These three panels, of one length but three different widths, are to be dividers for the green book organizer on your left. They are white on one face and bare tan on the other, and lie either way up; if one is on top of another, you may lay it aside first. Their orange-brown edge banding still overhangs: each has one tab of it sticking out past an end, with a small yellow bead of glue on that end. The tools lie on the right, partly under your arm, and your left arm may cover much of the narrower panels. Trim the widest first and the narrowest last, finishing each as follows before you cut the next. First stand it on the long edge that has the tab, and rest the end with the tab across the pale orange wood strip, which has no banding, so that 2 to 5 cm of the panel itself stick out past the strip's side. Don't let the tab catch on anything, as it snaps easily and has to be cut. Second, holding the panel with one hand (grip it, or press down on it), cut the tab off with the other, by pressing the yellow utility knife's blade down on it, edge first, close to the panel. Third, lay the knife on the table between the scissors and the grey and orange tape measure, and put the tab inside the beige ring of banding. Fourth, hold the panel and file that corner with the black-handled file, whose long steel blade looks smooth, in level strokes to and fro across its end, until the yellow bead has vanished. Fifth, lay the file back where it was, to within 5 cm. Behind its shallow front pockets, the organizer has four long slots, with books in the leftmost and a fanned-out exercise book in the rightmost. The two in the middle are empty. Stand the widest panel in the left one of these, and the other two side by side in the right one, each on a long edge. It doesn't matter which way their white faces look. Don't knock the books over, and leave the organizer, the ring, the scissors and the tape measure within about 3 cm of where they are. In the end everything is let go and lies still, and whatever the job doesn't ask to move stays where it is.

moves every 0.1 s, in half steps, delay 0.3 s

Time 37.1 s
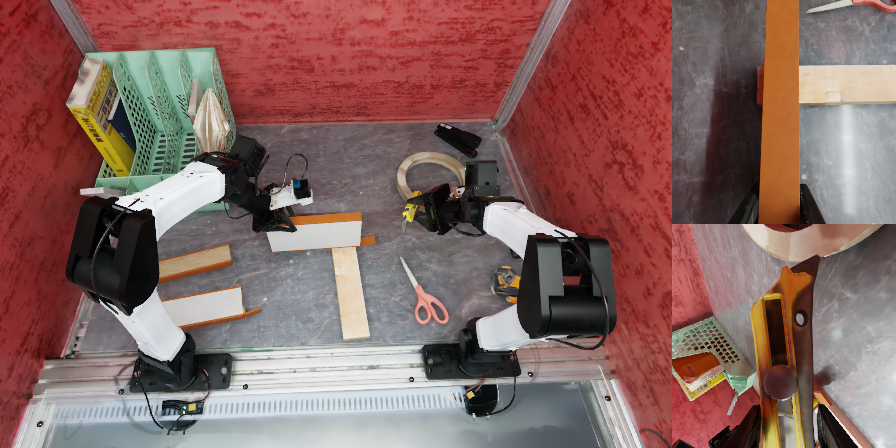C558 R553684375440565546535573441034 L484680363561580502509495401022

R470426541569464519490 L516472503505504486490
R470424539571464519490 L510484500502502492490
R472424535571466517490 L504496500
R477426531565468515490
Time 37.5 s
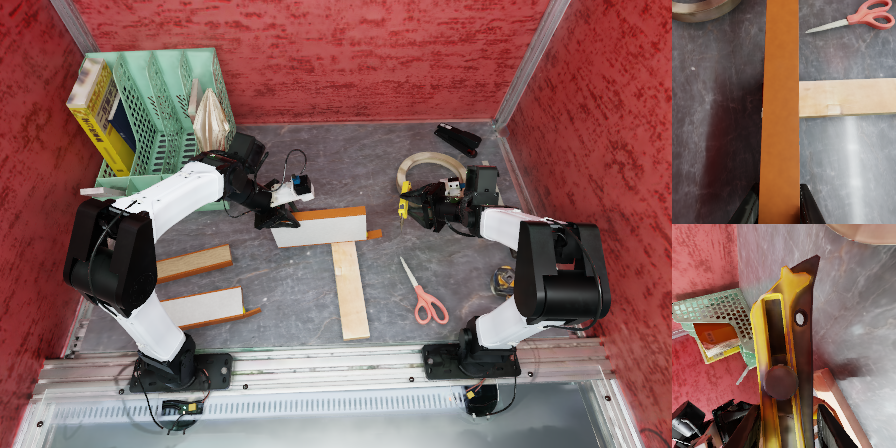C558 R548682379426549547532586461034 L487676364566575504507498400022

R481426527562472513490
R483428525560474511490
R485430523558476511490
R485434523556476510490
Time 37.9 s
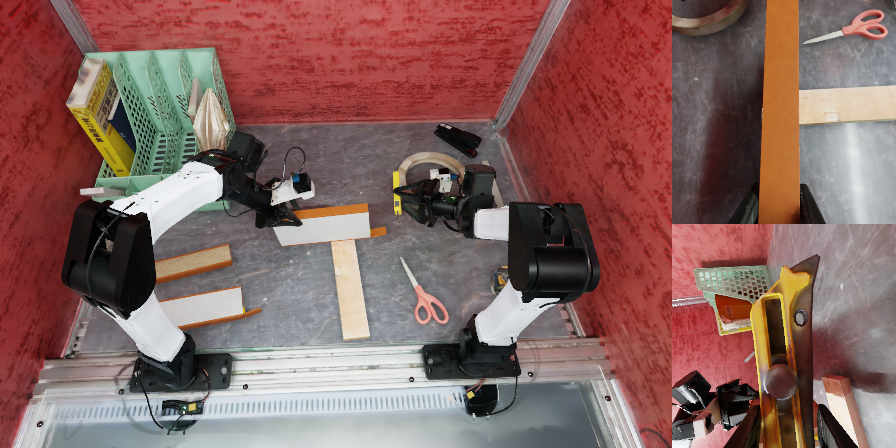C558 R544680381416533544527594482034 L488675363568573503506499400022

R489436522550482508490
R493438520542488506490
R497438520536492504490
R501442518532496501490
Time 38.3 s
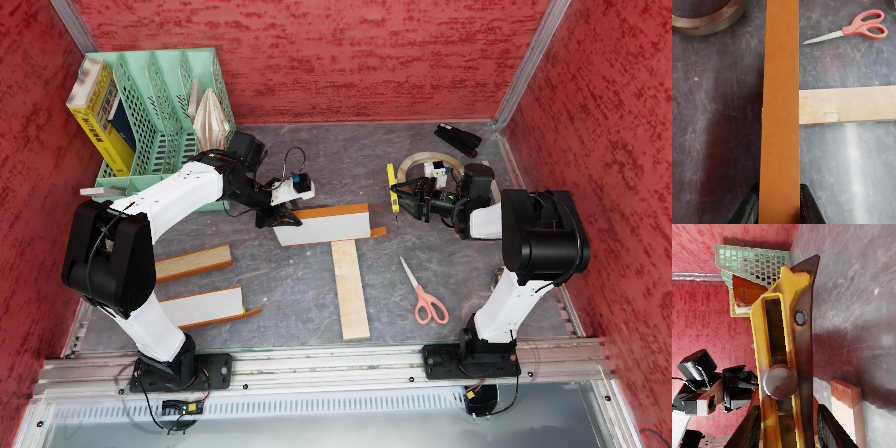C558 R542679383411522539523597499034 L488675363568573503506499400022

R501450518526496501490
R503454518524498501490
R501458516520498501490
R501470512516500499490
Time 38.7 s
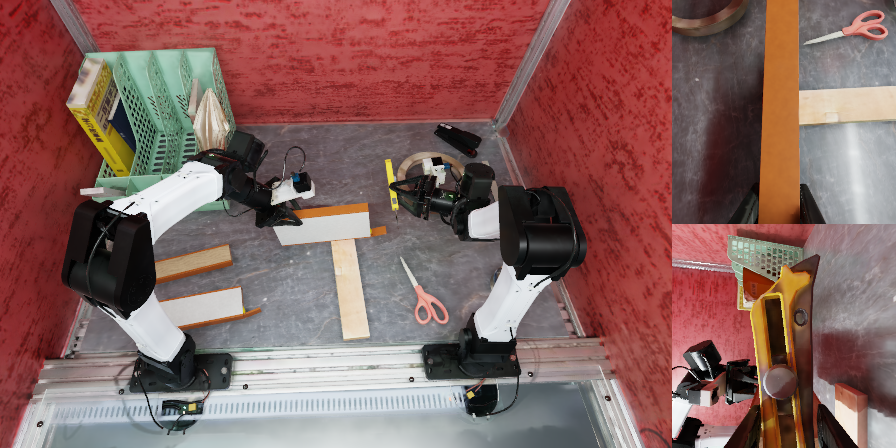C558 R541676383409517538521598506034 L488675364568573503506499400022

R502482506508500498490
R502490502
R500494500
R502494500
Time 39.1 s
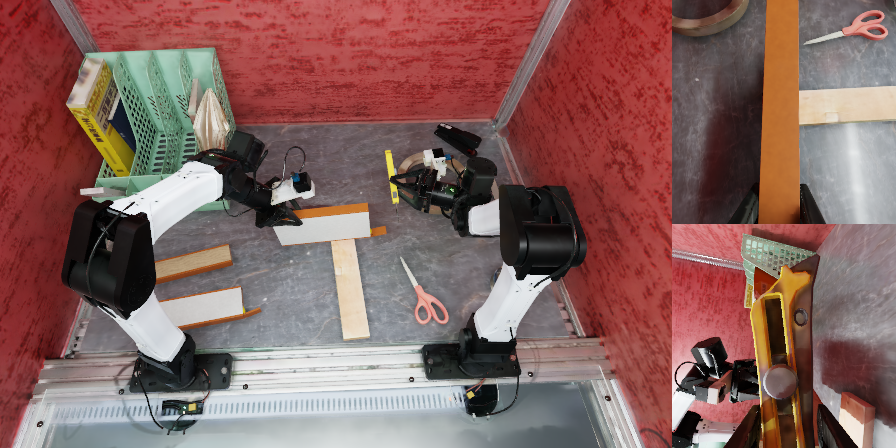C558 R541672385408514537520597514034 L488675364568573503506499400022

R502496500
hold
hold
hold
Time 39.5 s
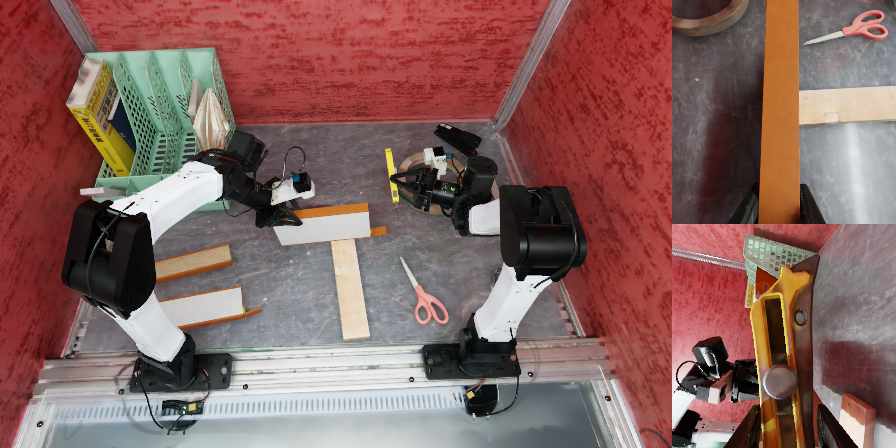C558 R541671385408513538521597516034 L488675364568573503506499400022

hold
hold
hold
hold
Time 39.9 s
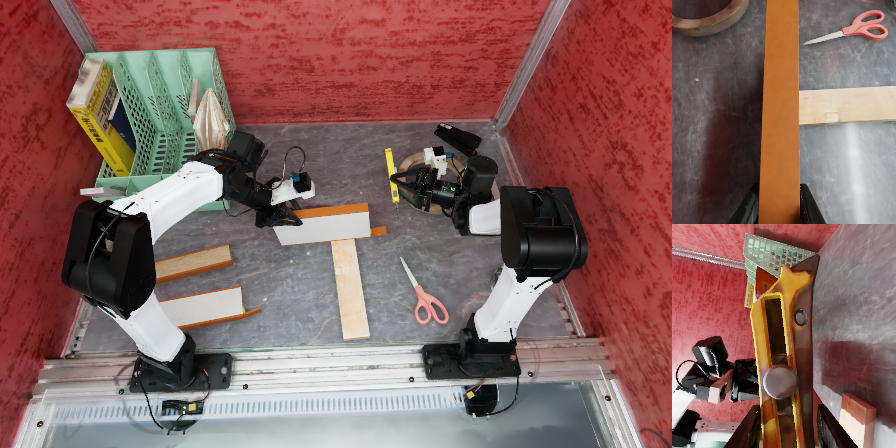C558 R541671385408514537521596516034 L488675364568573503506499400022

L500512500
L500524502
L500532500
L500540498
L496546494494500502490
L496542492494500504490
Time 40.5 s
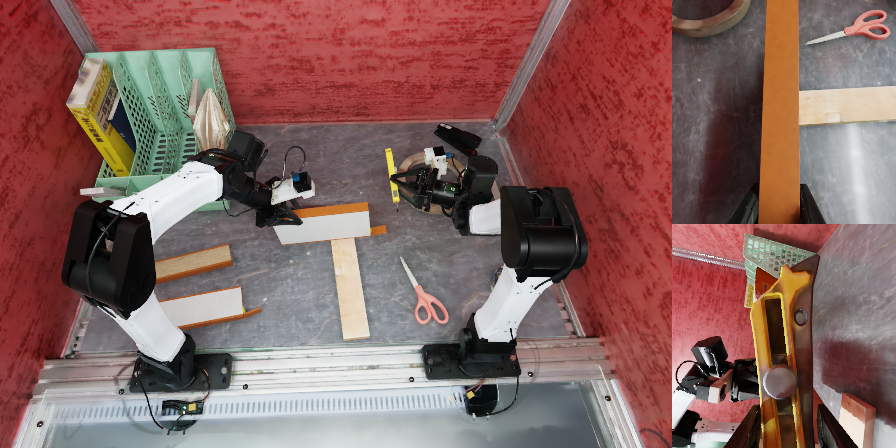C558 R541671385408514538521596516034 L488675364569573505506500400022

L496540492494500504490
L496540492
L496544490494502502490
L496546490494502502490
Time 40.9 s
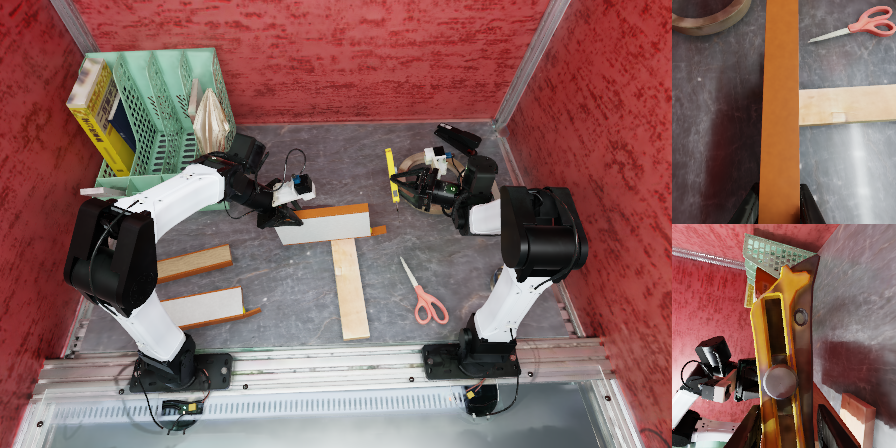C558 R541671385408514538521596516034 L488677365569573505506501400022

L496540490494502502490
L496532490
L496526490
L497524488
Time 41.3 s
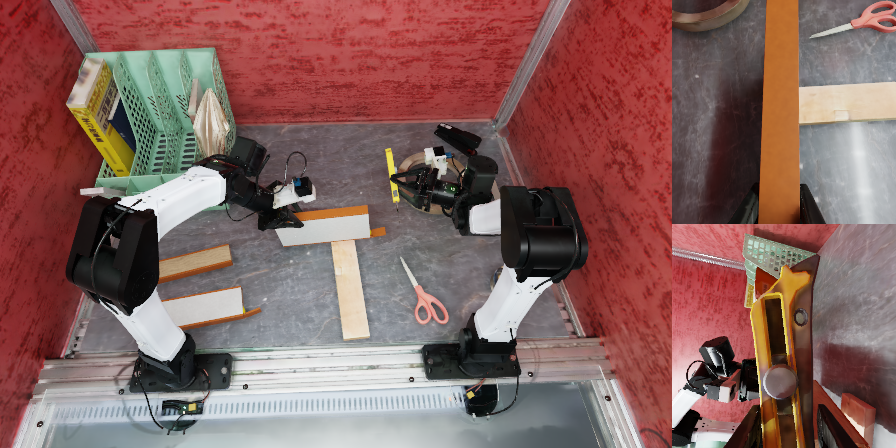C558 R541671385408514538521596516034 L488680365568573505506501400022

L497526488494500502490
L497522488494500502490
L498514494
L500504498
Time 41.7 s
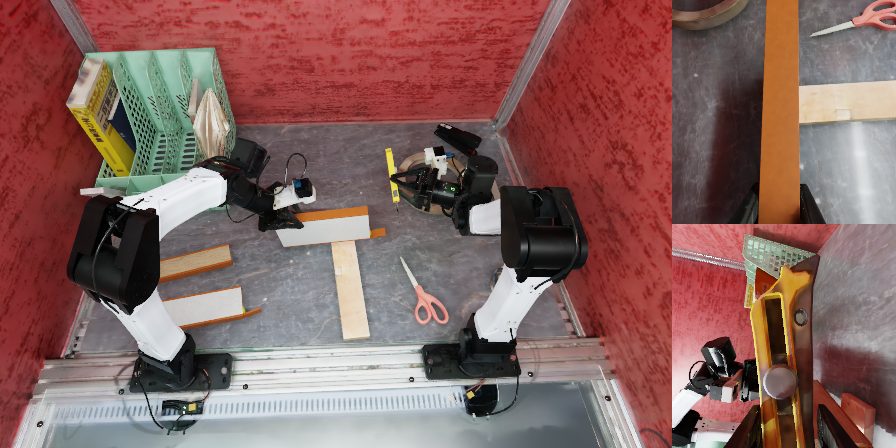C558 R541671385408514538521596516034 L488681365568573505506501400022

hold
hold
hold
hold
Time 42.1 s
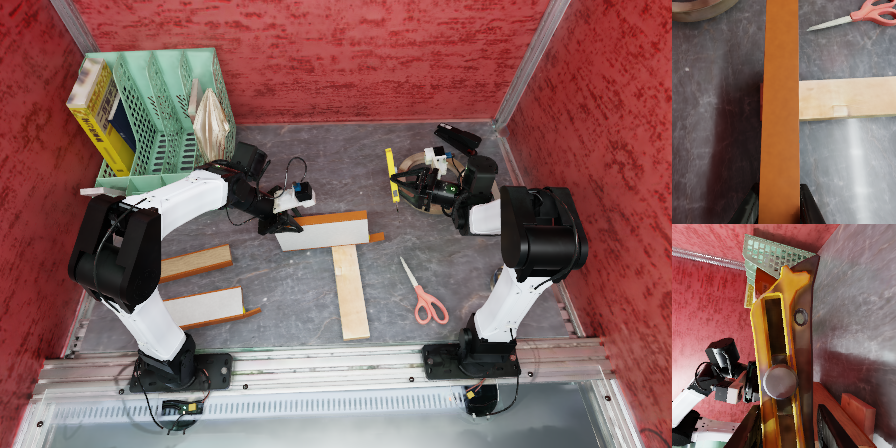C558 R541671385408514538521596516034 L488683364568573504506499400022

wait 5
R482524499
R464548498
R450572498
R440594491494500500490
R460572490
R468558493
R472548495
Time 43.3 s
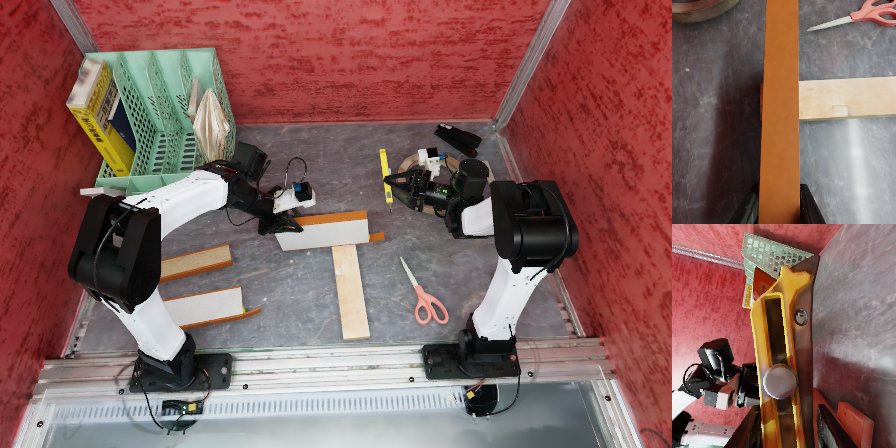C558 R536676386408513538521596518034 L488683364568573504506499400022

R470556495
R476562489
R488556489
R496542492
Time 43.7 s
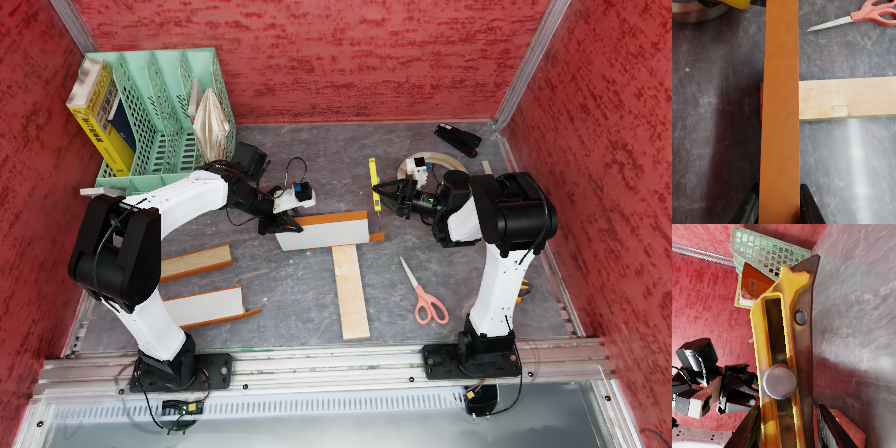C558 R531683386409513539522596519034 L488683364568573504506499400022

R496538492
R496536490
R496534490
R498534490
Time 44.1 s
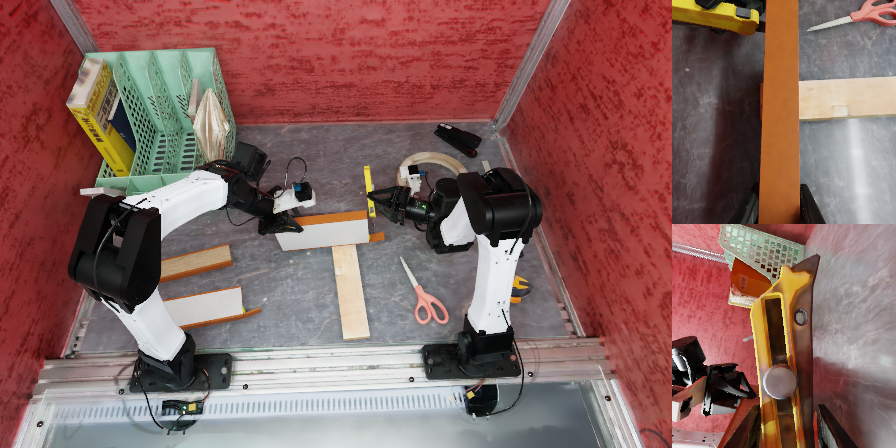C558 R529689386409513538522596519034 L488683364568573504506499400022

R498534490
R498538490
R498540490
R498534490
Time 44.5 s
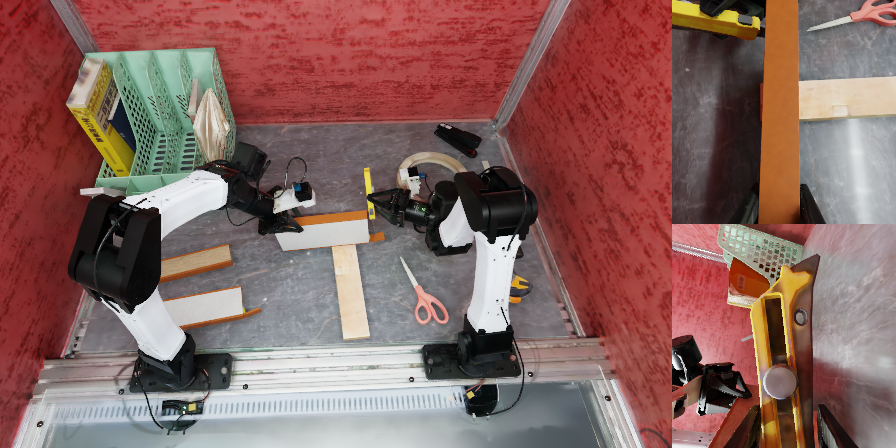C558 R529691386409513539522596519034 L488683364568573504506499400022

R498526492
R498522492
R498522492
R498524492
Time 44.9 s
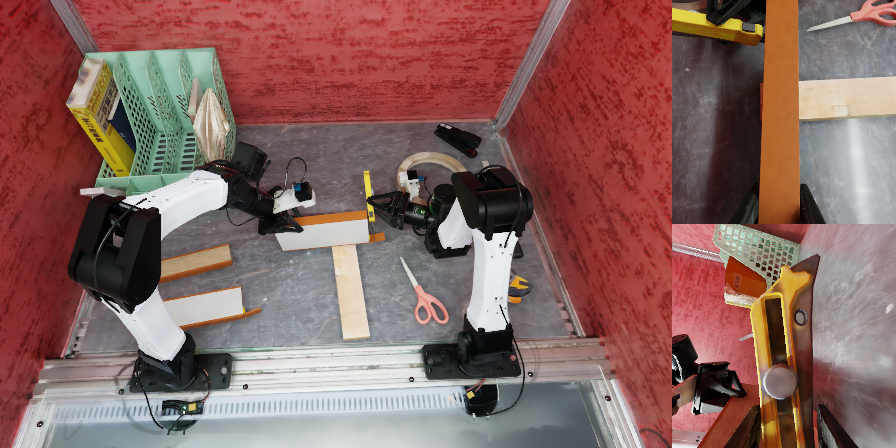C558 R529693386409513539521596519034 L488683364568573504506499400022

R498524492
R498522492
R498514494
R500506496
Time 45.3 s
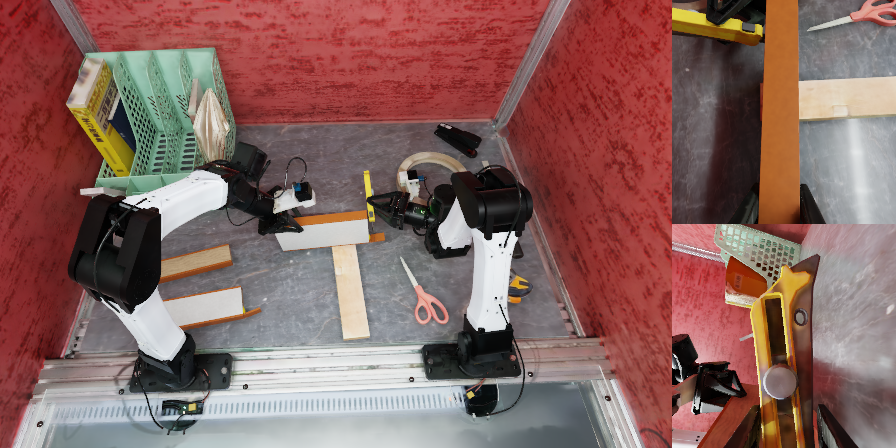C558 R529694386409513539521596519034 L488683364568573504506499400022

R500502496
R498502496
R500502496
R500502496
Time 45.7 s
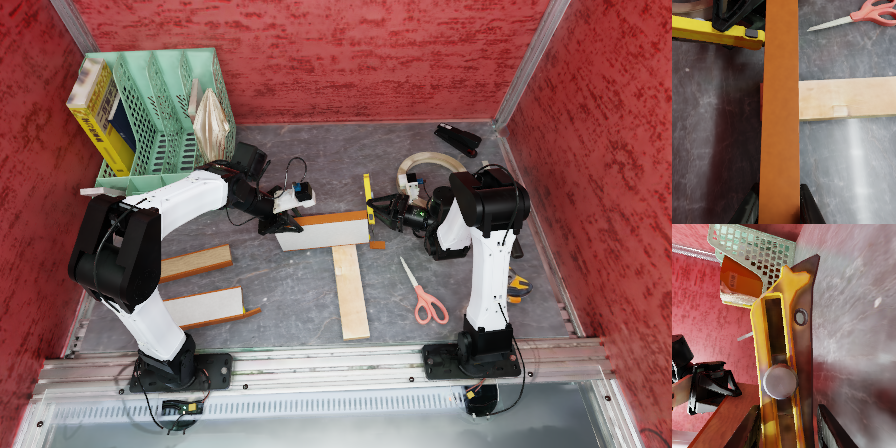C558 R529696385409514538522596517034 L488683364568573504506499400022

R498502496
hold
hold
hold
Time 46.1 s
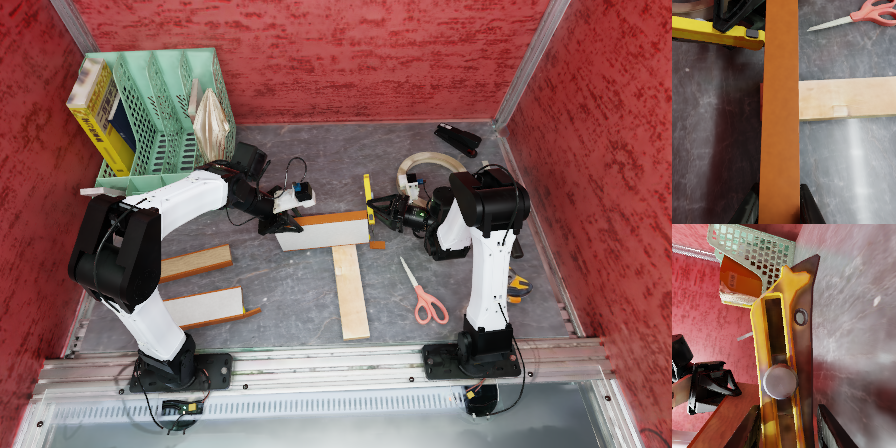C558 R529696385409514538522596517034 L488683364568573504506499400022

R502470498502500500490
R504440498
R526402501
R546372508
R562394493504504490490
R571432477499510482490
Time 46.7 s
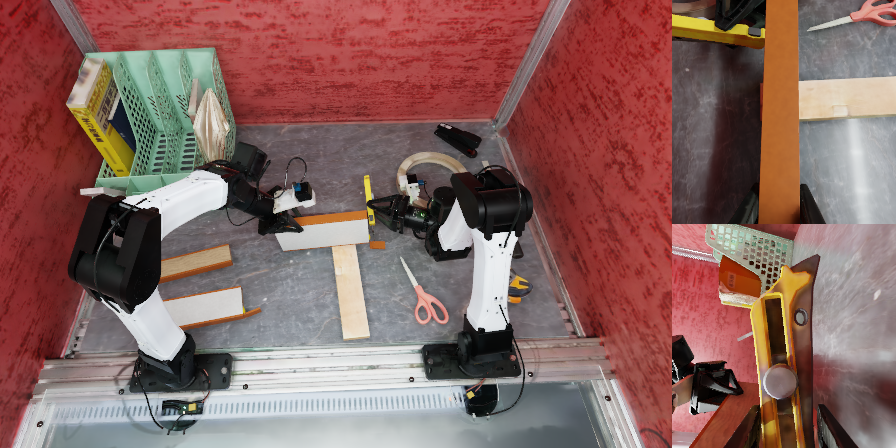C558 R530693384409515538522596515034 L488683364568573504506499400022

R564484455493516472490
R559518439491522466490
R559536435492526460490
R565538437496530456490
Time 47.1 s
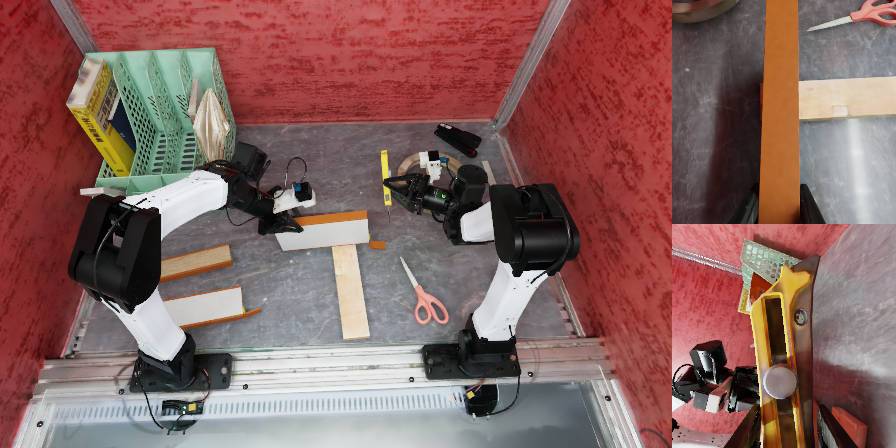C558 R539674385412515545527594523034 L488683364568573504506499400022

R567534441498528452490
R569534441496526450490
R569534441492524448490
R569538437488522447490
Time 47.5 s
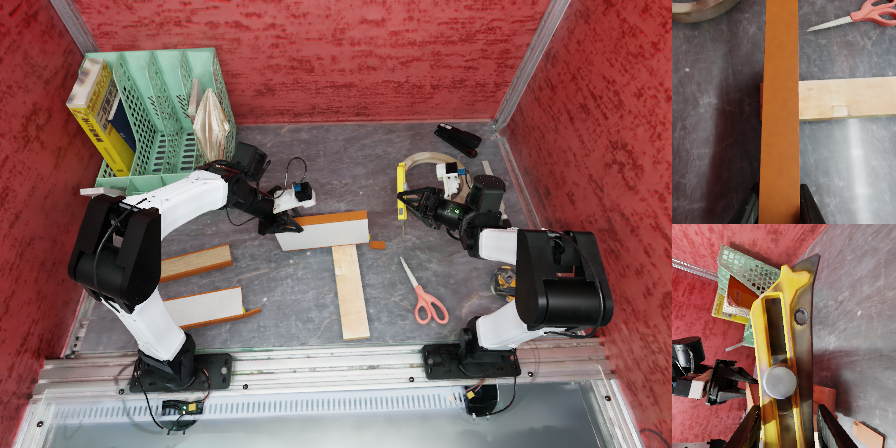C558 R547675375422530556546587518034 L488683364568573504506499400022

R567542431484518445490
R565544427480514445490
R565544425476510445490
R565536425476508445490
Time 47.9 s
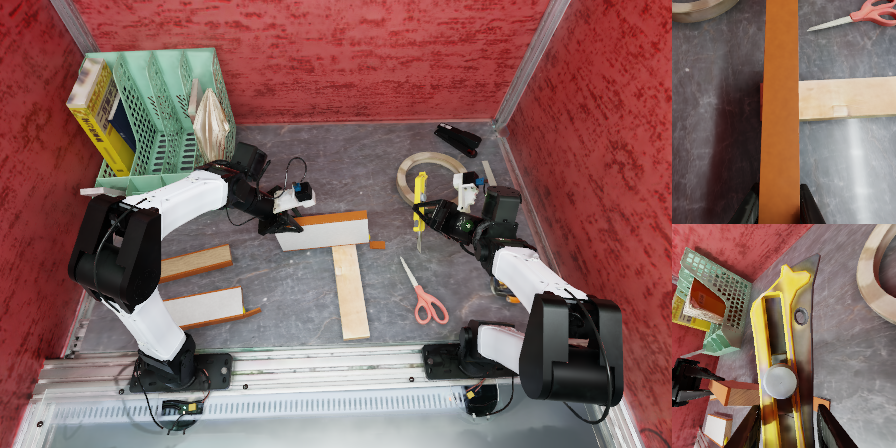C558 R557675367440545566568572513034 L488683364568573504506499400022

R565524429478504445490
R563512433478500445490
R561510433476496445490
R561510431474494447490
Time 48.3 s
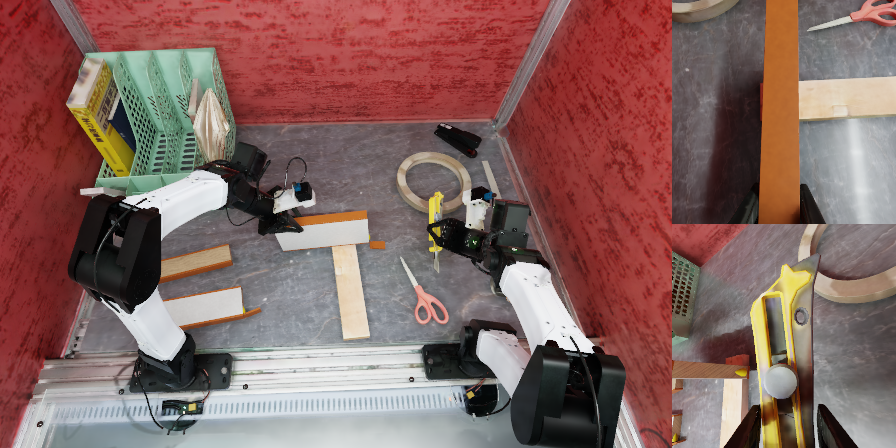C558 R566681357459564565585552503034 L488683364568573504506499400022

R561510429472492449490
R561510429470492449490
R555514434472490453490
R549520438474490457490
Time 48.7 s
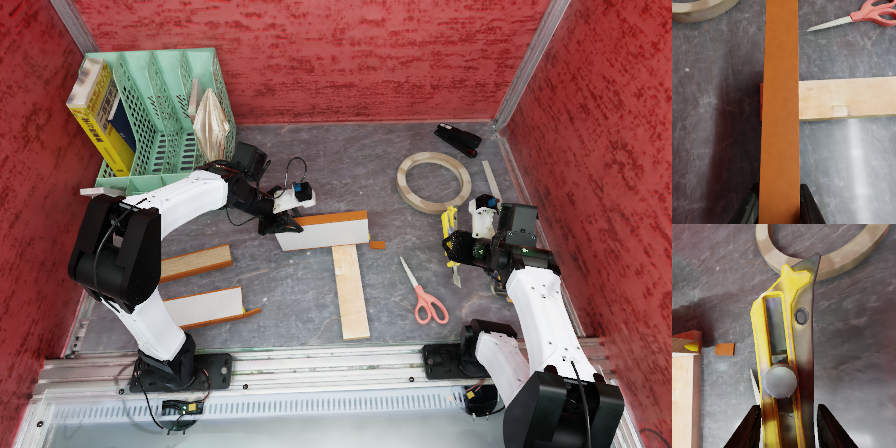C558 R574683349478578558596528500034 L488683364568573504506499400022

R540540450481492467490
R530556459485496475490
R519574469489498485490
R511568484494500492490
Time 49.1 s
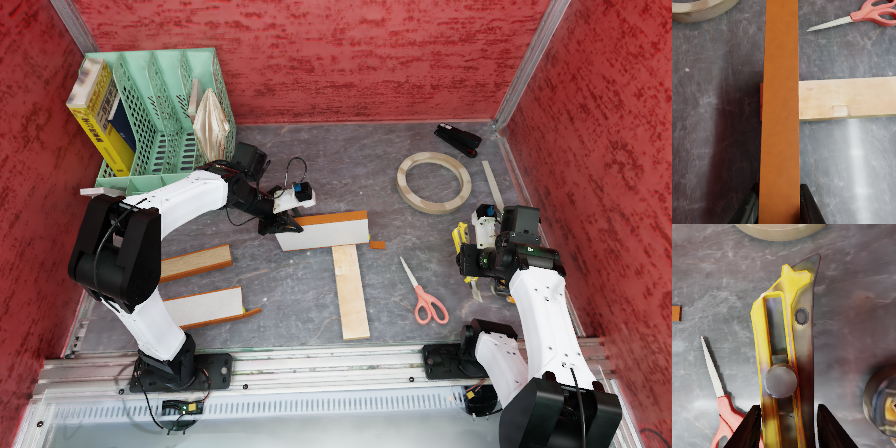C558 R582687342494588548600505502034 L488683364568573504506499400022

R508548500
R506534508506500496490
R506526510
R504522508
